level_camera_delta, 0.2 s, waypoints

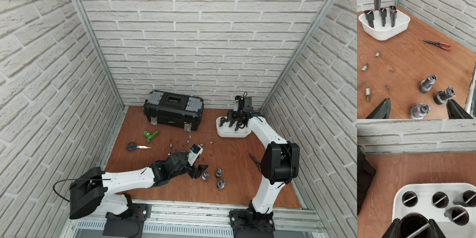R 333 687 610, -3 71 70, 99 9 -5, 37. L 108 687 296, 82 41 41, 53 -24 -82, 63. Camera 870, -1 77 64, 100 1 0

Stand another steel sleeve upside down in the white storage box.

R517544516504498488463 L505573471518523528499
